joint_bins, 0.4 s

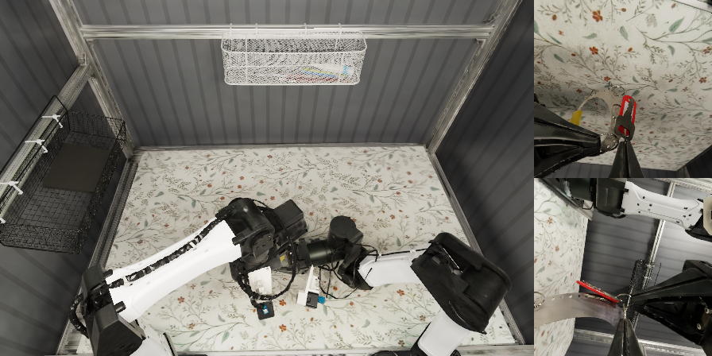R joints 40 98 35 60 -61 -105, 188 53 185, -21 98 -1, -21 -3 98, 2. L joints -58 89 89 -86 -10 110, 173 89 203, 16 4 -99, -22 98 1, 2. Camera -121 56 884, 63 0 -77, -2 -100 -1

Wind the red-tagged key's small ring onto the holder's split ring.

131 127 130 125 131 128 0 128 128 128 128 128 128 0
